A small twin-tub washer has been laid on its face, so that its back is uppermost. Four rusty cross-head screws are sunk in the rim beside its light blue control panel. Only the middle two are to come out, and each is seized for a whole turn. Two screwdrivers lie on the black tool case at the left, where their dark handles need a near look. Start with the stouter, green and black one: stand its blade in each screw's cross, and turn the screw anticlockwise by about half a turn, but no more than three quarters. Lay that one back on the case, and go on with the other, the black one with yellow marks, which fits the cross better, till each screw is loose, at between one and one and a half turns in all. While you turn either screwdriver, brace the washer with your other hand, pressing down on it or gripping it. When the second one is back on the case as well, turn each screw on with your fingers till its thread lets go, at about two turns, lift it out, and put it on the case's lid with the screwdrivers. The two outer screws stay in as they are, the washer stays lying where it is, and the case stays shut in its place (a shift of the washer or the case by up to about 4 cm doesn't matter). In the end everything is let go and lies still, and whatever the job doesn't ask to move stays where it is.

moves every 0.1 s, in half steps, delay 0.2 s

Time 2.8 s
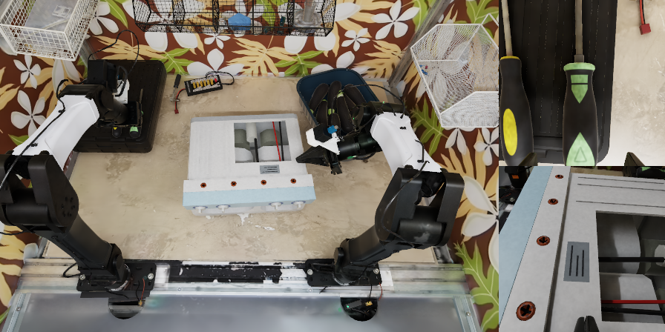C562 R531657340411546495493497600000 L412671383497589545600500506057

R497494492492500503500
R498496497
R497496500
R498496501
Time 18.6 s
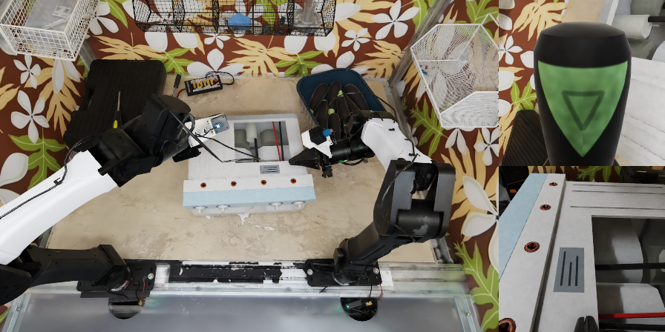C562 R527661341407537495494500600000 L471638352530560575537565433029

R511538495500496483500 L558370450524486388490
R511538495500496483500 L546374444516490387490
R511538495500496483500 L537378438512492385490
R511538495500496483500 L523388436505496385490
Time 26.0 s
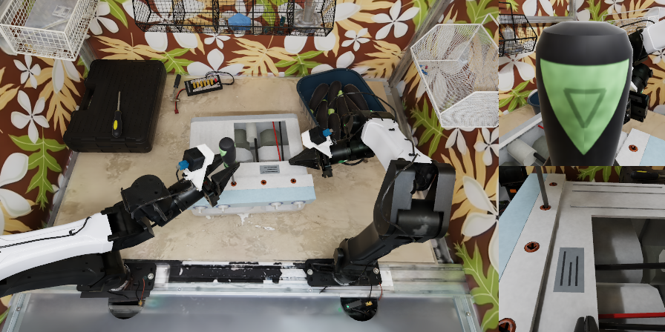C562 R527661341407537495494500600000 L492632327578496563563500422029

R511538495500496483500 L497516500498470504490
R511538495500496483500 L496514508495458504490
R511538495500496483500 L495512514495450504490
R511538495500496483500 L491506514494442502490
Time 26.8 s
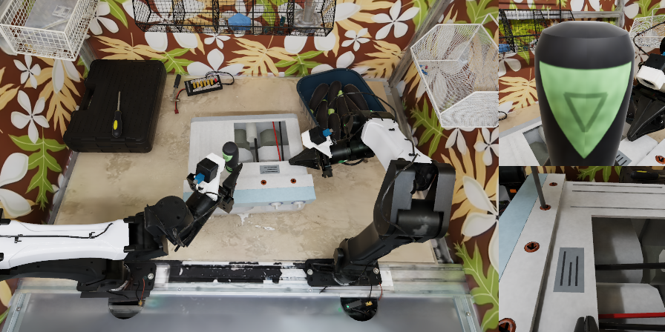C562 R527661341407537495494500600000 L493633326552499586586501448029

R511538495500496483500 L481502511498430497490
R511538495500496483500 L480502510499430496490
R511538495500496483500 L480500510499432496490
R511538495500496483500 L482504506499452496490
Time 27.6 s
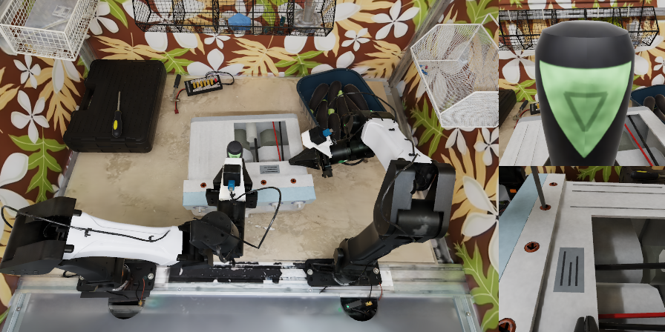C562 R527661341407537495494500600000 L493633327505499600600502495029

R511538495500496483500 L495460504498514497490
R511538495500496483500 L494444502499506496490
R511538495500496483500 L490428503500498493490
R511538495500496483500 L487420502502510489490
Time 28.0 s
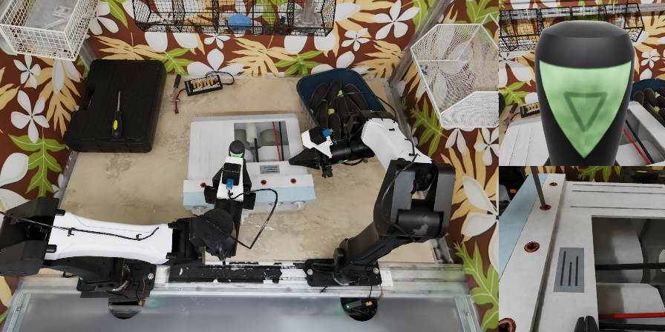C562 R527661341407537495494500600000 L494633327514500599599506486029

R511538495500496483500 L482412503501522484490
R511538495501496484500 L481410501499552478490
R511538495500496483500 L489418498498580477490
R511538495500496483500 L504438495498602477490
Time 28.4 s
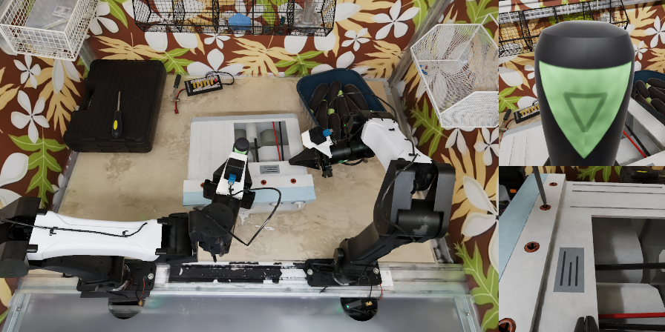C562 R527661341407537495494500600000 L494630328524504597596512476029

R511538495500496483500 L523444483496616478490
R511538495500496483500 L538444467498628477490
R511538495500496483500 L543436454499636476490
R511538495500496483500 L542428442501642474490
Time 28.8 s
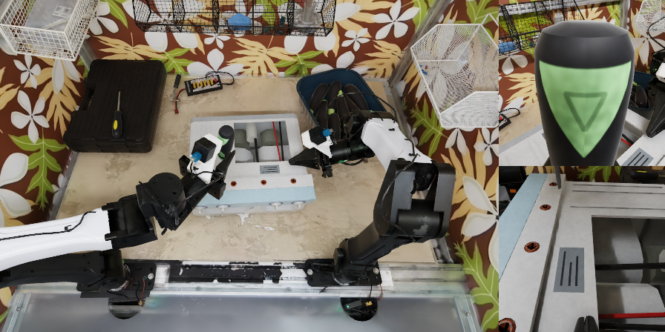C562 R527661341407537495494500600000 L489629332560510579579508439029

R511538495500496483500 L536416434504648472490
R511538495500496483500 L529410432508646470490
R511538495500496483500 L524398428512646466490
R511538495500496483500 L516408427518628467490
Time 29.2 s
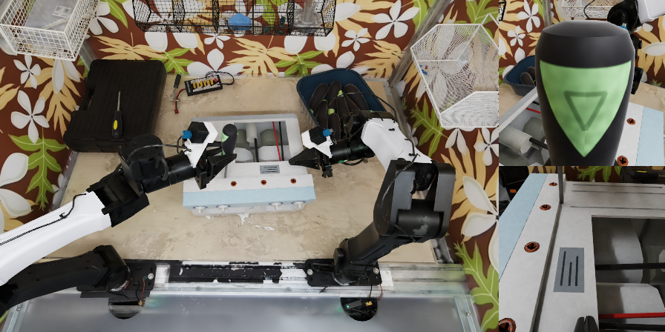C562 R527661341407537495494500600000 L492634334590517540541495409029

R511538495500496483500 L507416425524608468490
R511538495500496483500 L500430426528582470490
R511538495500496483500 L497444428527562473490
R511538495500496483500 L499454434525550477490
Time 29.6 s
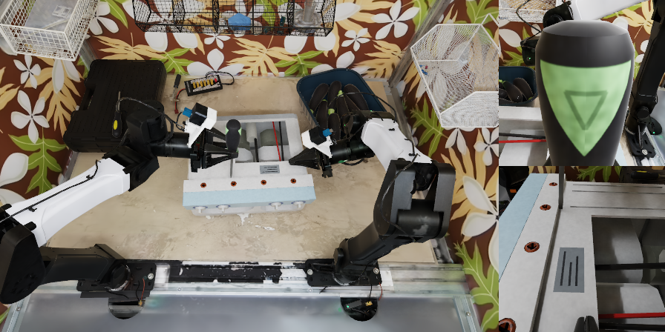C562 R527661341407537495494500600000 L494634334599510495497486401029

R511538495500496483500 L498466440520544480490
R511538495500496483500 L497468445517536485490
R511538495500496483500 L498466450512530489490
R511538495500496483500 L499466454508526491490
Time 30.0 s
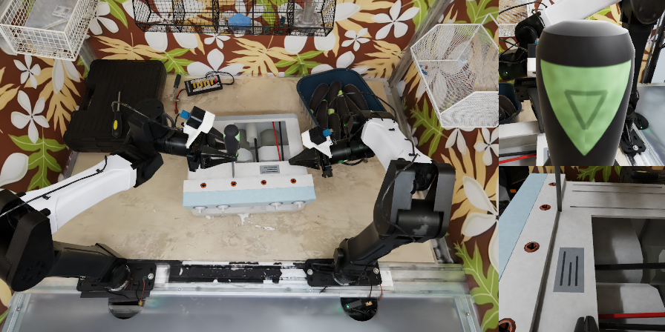C562 R527661341407537495494500600000 L494634331598504482483494402029

R511538495500496483500 L499466454507526492490
R511538495500496483500 L499466454507526492490
R511538495500496483500 L500466456507526492490
R511538495500496483500 L500466456507526492490
R511538495500496483500 L500466456507526492490
R511538495500496483500 L498464437507530492490
R511538495500496483500 L499462417507534492490
R511538495500496483500 L499466417506536491490
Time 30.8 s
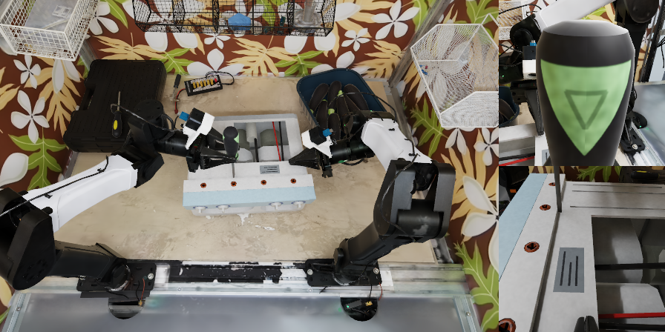C562 R527661341407537495494500600000 L494634331598503481481495402029

R511538495500496483500 L498470420504538492490
R511538495500496483500 L498470427501536494490
R511538495500496483500 L499470434499534496490
R512538493498496484500 L498470437499532496490
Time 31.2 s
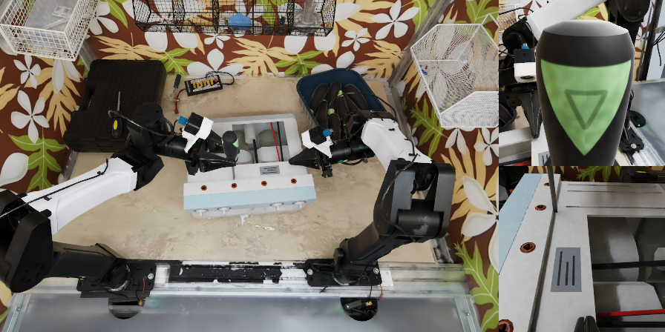C562 R527661341407537495495499600000 L494634328598502479479499402029

R511538495498496484500 L498470437499532496490
R511538495498496484500 L498470437499532496490
R511538495498496484500 L499470438499532496490
R512538493498496484500 L499470438498532497490
R512538493498496484500 L499470438498532497490
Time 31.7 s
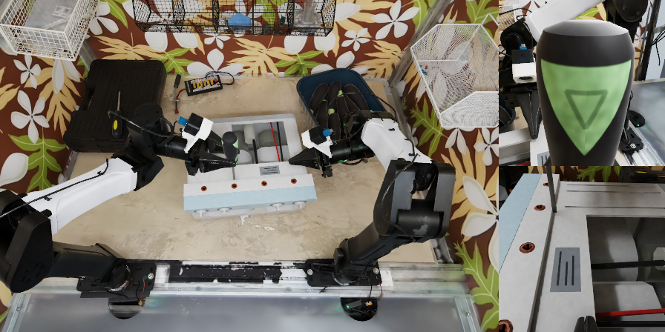C562 R527661341407537495495499600000 L494634328598502478478499402029

R510538493498496484500 L492466434498526497490
R512538493498496484500 L484460430499520496490
R512538493498496484500 L484464430498522497490
R511538495498496484500 L489468434498526497490
R511538492498496484500 L494470445496528498490
R511538492498496484500 L497472448498526497490
R512538493500496483500 L497472448498526497490
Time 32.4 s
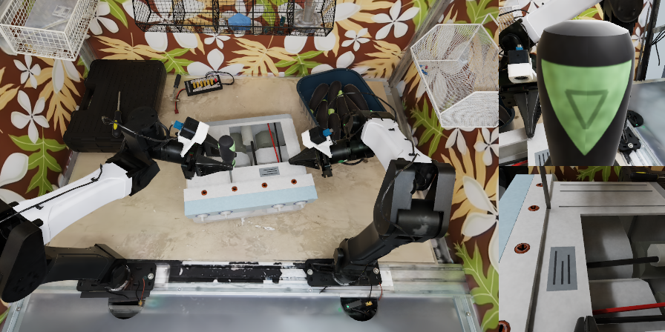C562 R527661341407537495495499600000 L492633326598502480480500402029

R511538492498496484500 L497472448498526497490
R511538492498496484500 L497472448498526497490
R511538492498496484500 L497472448498526497490
R511538492498496484500 L497472448498526497490
R511538492498496484500 L497472448498526497490
R511538492498496484500 L503466433498520497490
R511538492500496483500 L511462420498512497490
R511538492498496484500 L509464421498516497490
R511538492498496484500 L507468428496522495490
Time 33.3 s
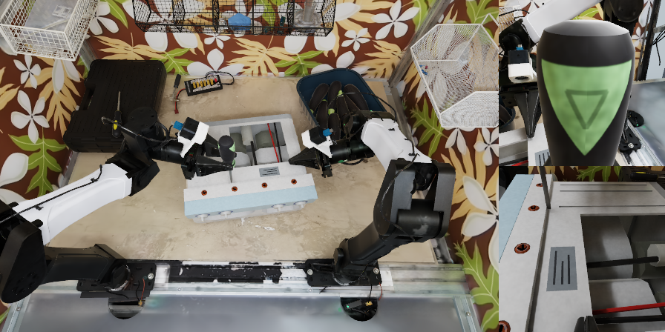C562 R527661342407537495495499600000 L492633325598502481481500402029

R511538492497496482500 L504470448496524495490
R511538492499496481500 L500470460498520494490
R513538491497496480500 L500466460500520493490
R513538491499496481500 L500466460500520493490
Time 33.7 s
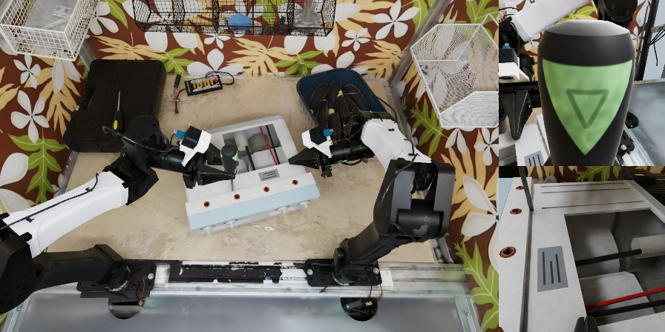C562 R526661342407536496495499600000 L493633321598503480480498402029

R513538491499496481500 L500466460501520494490
R513538491499496481500 L500466460501518494490
R513538491497496480500 L500466460500520493490
R513538491497496480500 L500466460500520493490
R513538491497496480500 L499464461501510494490
R513538491497496480500 L499462461501502494490
R513538491497496480500 L497464462501504494490
R513538491497496480500 L497466462501510492490
R513538491497496480500 L499468461501516492490
R513538491497496480500 L499472461501518492490
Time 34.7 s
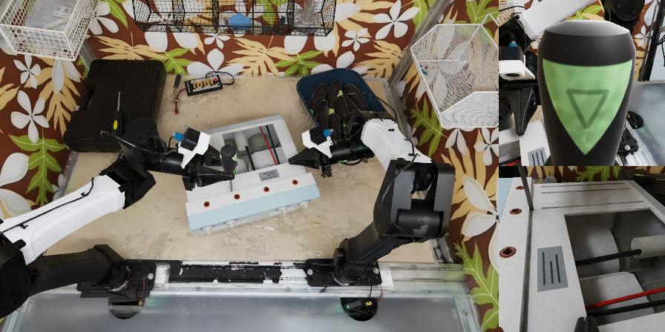C562 R526661342407535496495499600000 L493634320599504485485498401029

R513538491497496480500 L499474461500520493490
R513538491497496480500 L499476461500522493490
R513538491497496480500 L498482460500524493490
R513538491497496480500 L498486460500526493490
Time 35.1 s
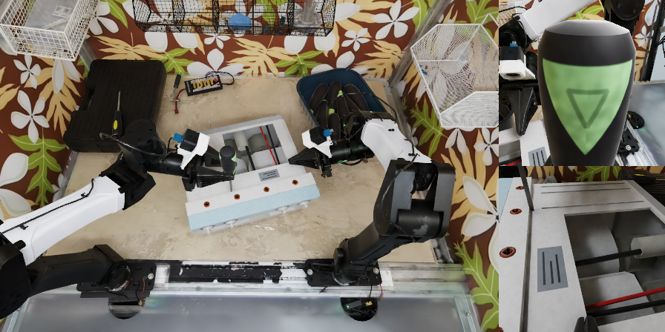C562 R526661342407535496495499600000 L493634320599504486486499401029

R513538491497496480500 L498492460498528494490
R513538491499496481500 L498498460496528495490
R513538491499496481500 L499502458496530498490
R513538491499496481500 L500508460494532499490
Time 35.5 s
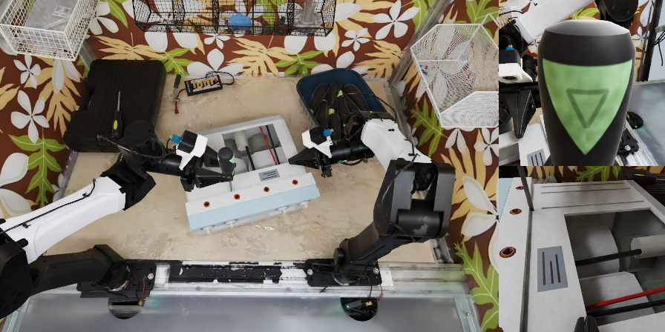C562 R526661342407535496495499600000 L492634320599502483483501401029

R513538491497496480500 L502506462493530500490
R513538491497496480500 L503506463491526502490
R513538491497496480500 L502506466490522503490
R513538491497496480500 L502504466488520504490
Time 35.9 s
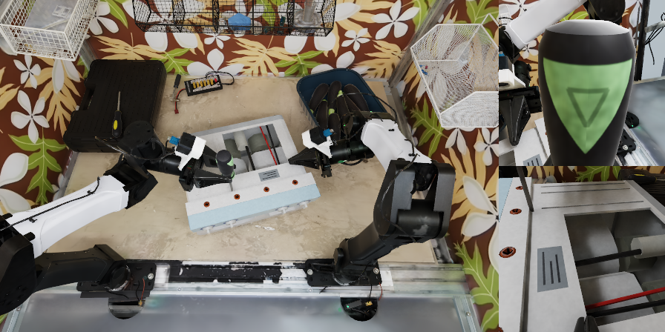C562 R526661342407535496495498600000 L492634319597500478478505403029

R513538491497496480500 L501506467488520504490
R513538491497496480500 L501506467488518504490
R513538491497496480500 L501506467488518504490
R513538491497496480500 L502504469486518505490
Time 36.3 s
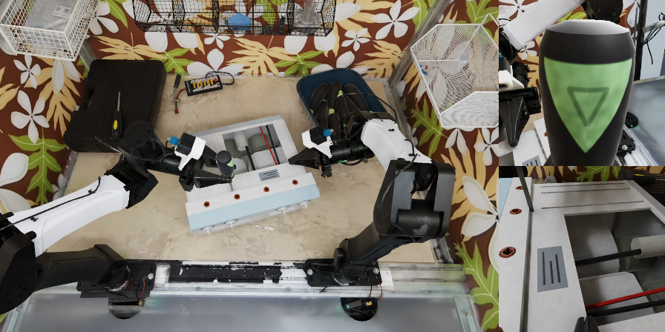C562 R526661342407535496495499600000 L492634318597500477477506403029

R513538491497496480500 L511472495486504505490
R513538491497496480500 L519440523486490505490
R513538491497496480500 L518440521488492504490
R513538491497496480500 L514444512496496498490
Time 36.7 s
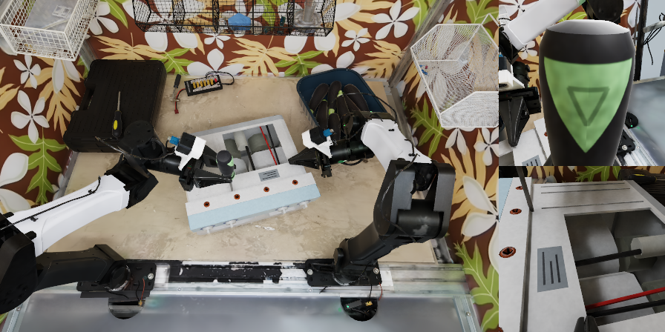C562 R526661342407535496495499600000 L492634319598501478478503403029

R513538491497496480500 L508460501507500492490
R513538491497496480500 L508468497510504490490
R513538491497496480500 L506466495512506489490
R513538491497496480500 L505464494513506488490
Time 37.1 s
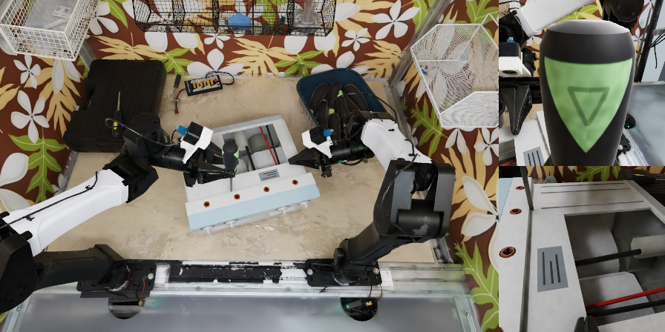C562 R526661342407535496495499600000 L493634322598505481481492402029

R513538491497496480500 L505464494513504488490
R513538491497496480500 L505464494513504488490
R513538491497496480500 L505464494513504488490
R513538491497496480500 L505464494512504489490
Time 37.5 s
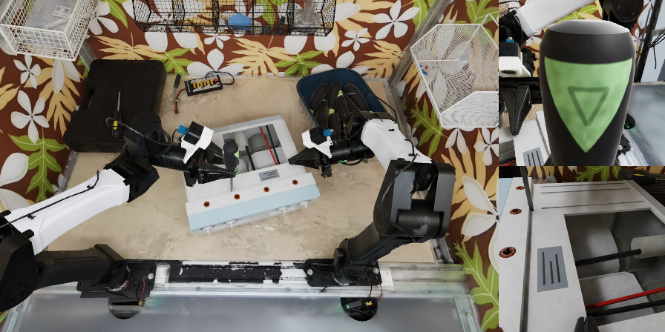C562 R526661342407535496495499600000 L494634322598504481481492402029

R513538491497496480500 L505464494515504489490
R513538491497496480500 L502464493513504491490
R513538491497496480500 L502466493513504491490
R513538491497496480500 L502468493513502491490
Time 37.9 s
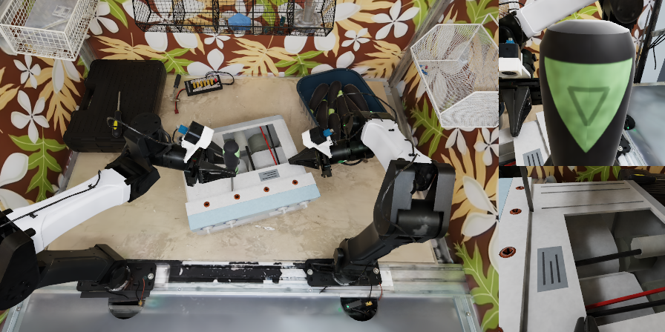C562 R526661342407535496495499600000 L494634322598504480481492402029

R513538491497496480500 L501470494510502493490
R513538491497496480500 L500478497508502494490
R513538491497496480500 L495484511506496495490
R513538491497496480500 L495492514506492498490
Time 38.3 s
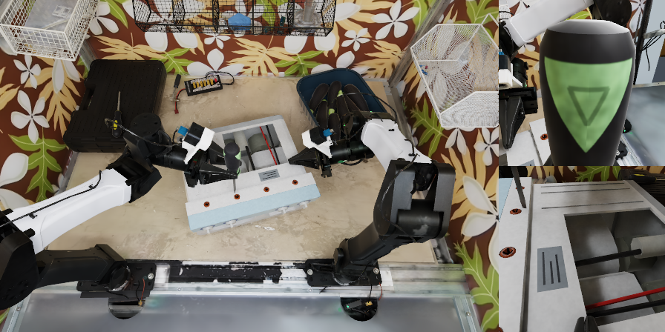C562 R526661342407535496495499600000 L495631319597501476476496403029

R513538491497496480500 L497498512503494500490
R513538491497496480500 L497498512503494500490
R513538491497496480500 L497500510502494499490
R513538491497496480500 L498504507
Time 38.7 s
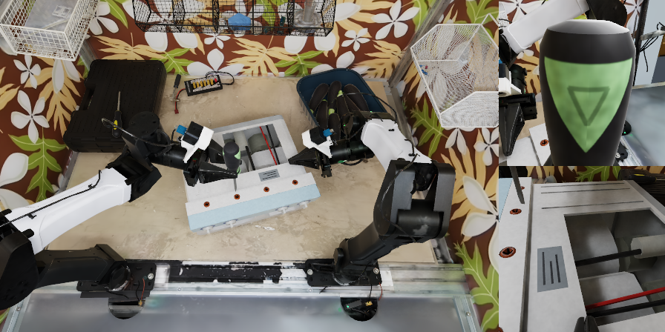C562 R526661342407535496495499600000 L495629319597500476476498403029

R513538491499496481500 L498504504
R513538491497496480500 L500506503
R513538491497496480500 L500506503
R513538491497496480500 L500508500
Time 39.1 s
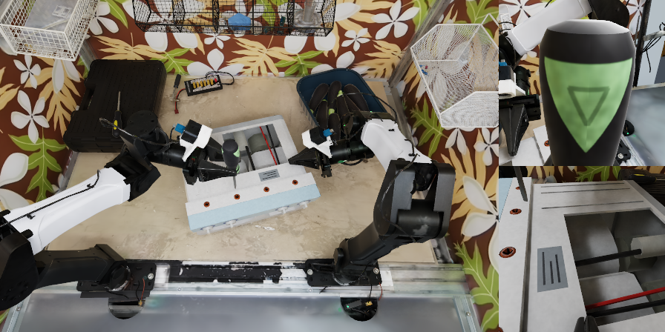C562 R526661342407535496495499600000 L495629320597500477477499403029

R513538491497496480500 L500506500
R513538491497496480500 L500508500
R513538491497496480500 L500506500
R513538491497496480500
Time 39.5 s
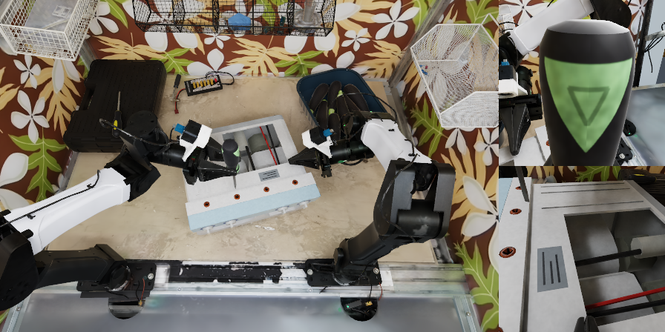C562 R526661342407535496495499600000 L495629320597500478478499403029

R513538491497496480500
R513538491497496480500
R513538491497496480500
R513538491497496480500 L507490480
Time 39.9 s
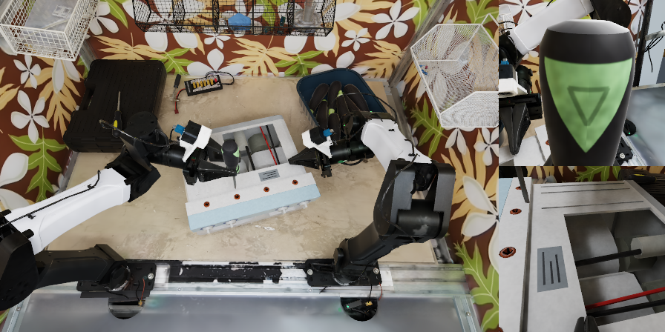C562 R526661342407535496495499600000 L495629320597500478478499403029

R513538491497496480500 L513478461
R513538491497496480500 L520480436498504501490
R513538491497496480500 L527486418498508504490
R513538491497496480500 L531502418496508505490
R513538491497496480500 L534512421495506506490
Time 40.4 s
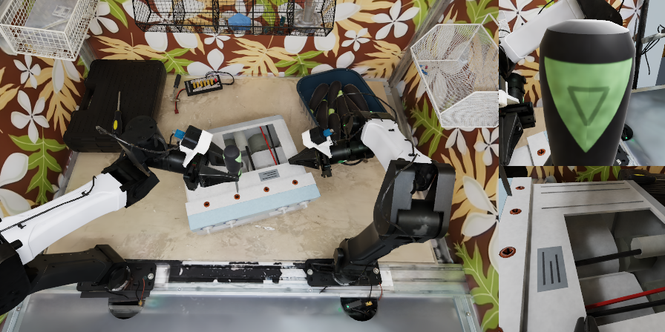C562 R526661342407535496495499600000 L496626314597499476476501403029

R513538491497496480500 L528528440495504506490
R513538491497496480500 L521534457
R513538491497496480500 L511544482
R513538491497496480500 L507544492
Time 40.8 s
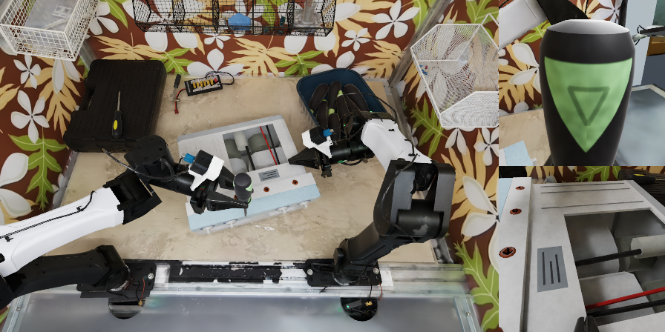C562 R526661342407535496495499600000 L501627300595500470470499405029

R513538491497496480500 L503536500
R513538491497496480500 L502532503506502495490
R513538491497496480500 L502522513506502495490
R513538491497496480500 L498512521506502495490
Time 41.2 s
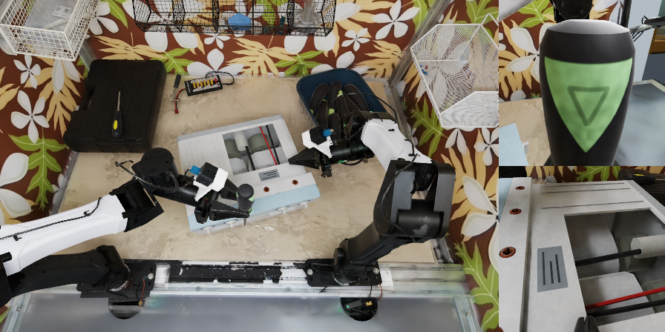C562 R526661342407535496495499600000 L501635299596502472472496404029

R513538491497496480500 L492500526506504495490
R513538488497496480500 L489496523506506495490
R513538488497496480500 L489496515505510496490
R512538486497496480500 L489494523505506496490
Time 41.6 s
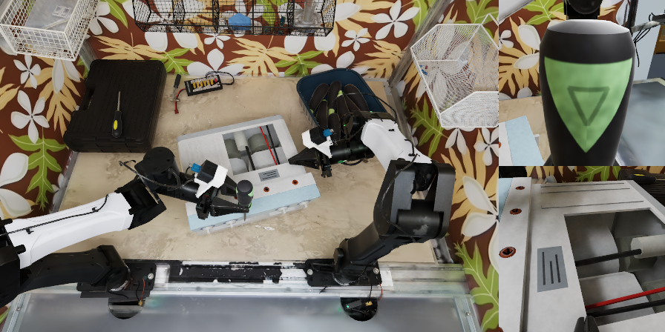C562 R526661342407535496495499600000 L501638303596502473473496404029

R513538483496496481500 L489492533505502496490
R513538483496496481500 L490490540505498496490
R513538481496496481500 L490488547506496495490
R513538481493496480500 L490486554508492494490
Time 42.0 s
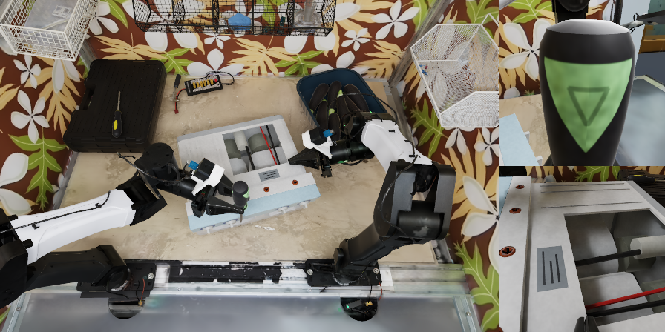C562 R526661342407536497495497600000 L499639303594502465465494406029

R513538478493496480500 L491484561511488495490
R513540478492494479500 L491482566512486493490
R512540476492494479500 L492482570512484493490
R514540475492494479500 L494482574512482493490
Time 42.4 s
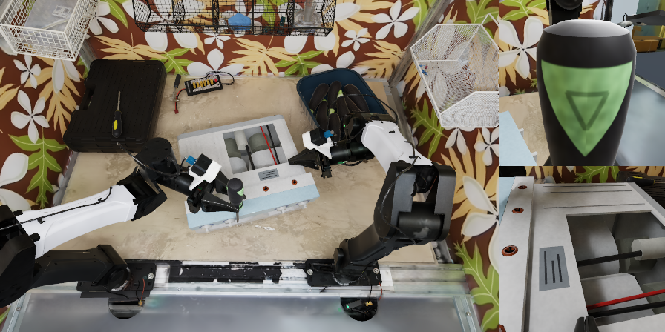C562 R526661341406535497496496600000 L496640304592501460460492409029

R514540475492494479500 L497482567514480492490
R514538475492494479500 L501482562514478492490
R513540478493494478500 L505482558516478491490
R513540478493494478500 L509482556516478491490
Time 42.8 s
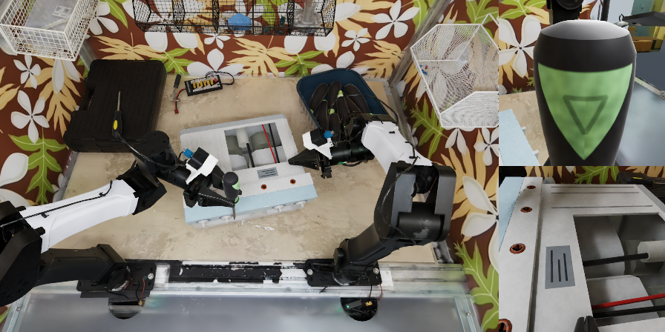C562 R526661341406534497496496600000 L494640306591501458458491410029

R513540478493494478500 L509482556516478491490
R513540478492494479500 L509482556516476491490
R513540478492494479500 L509482556514476492490
R513540478492494479500 L509482556514476492490
